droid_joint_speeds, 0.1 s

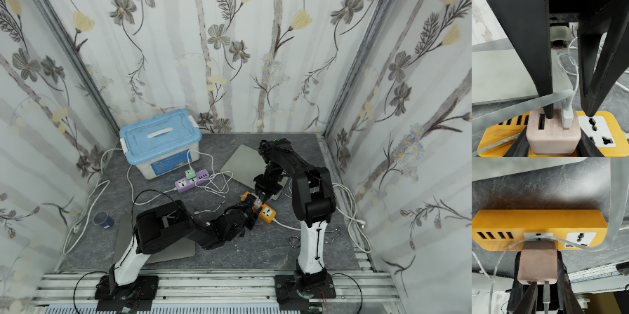R joints 13 116 93 -84 -20 51, 294 -172 93, -37 27 -89, -64 -77 3, 24. L joints -64 126 56 52 -24 -7, 287 -152 51, 72 -63 -29, -66 -75 -1, 42. Camera -127 -68 887, 63 0 -78, 0 -100 0

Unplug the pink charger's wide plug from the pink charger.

[0.02, 0.01, 0.02, -0.01, 0.00, -0.01, 0.75, -0.01, -0.01, -0.01, 0.00, -0.01, 0.00, 1.00]
